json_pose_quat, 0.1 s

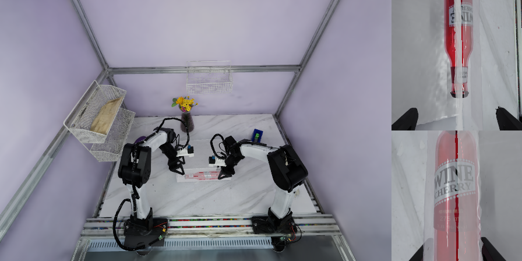R 249 -68 37, -22 51 -83, 97 4 -24, 51. L 270 135 83, -34 -50 -79, -91 -1 40, 86. Camera -146 61 888, 65 0 -76, -2 -100 -1
{"right": {"position": [0.249, -0.068, 0.037], "rotation": [0.273, -0.686, -0.667, -0.103], "gripper": 0.051}, "left": {"position": [0.270, 0.135, 0.083], "rotation": [0.319, 0.710, -0.627, 0.039], "gripper": 0.086}}

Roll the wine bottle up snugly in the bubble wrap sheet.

{"right": {"position": [0.238, -0.069, 0.042], "rotation": [0.336, -0.696, -0.633, -0.033], "gripper": 0.040}, "left": {"position": [0.267, 0.126, 0.088], "rotation": [0.276, 0.708, -0.641, 0.111]}}
